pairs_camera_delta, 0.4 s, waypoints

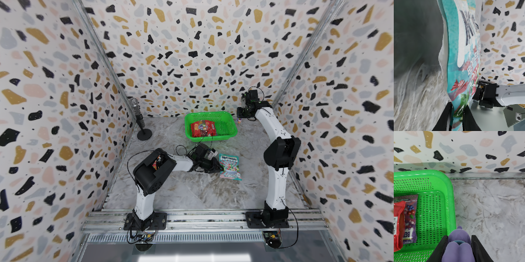R 302 -114 861, 0 3 100, 100 0 0, 26. L 148 230 743, 89 39 24, 43 -55 -71, 14. Camera 791, 2 -64 -77

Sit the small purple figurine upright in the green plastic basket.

R: position x=-77 y=-1 z=+17 rotation rx=+2.8 ry=+0.3 rz=+1.1 grip=-5 | L: position x=+92 y=-6 z=+11 rotation rx=+0.7 ry=-2.3 rz=-7.7 grip=-5
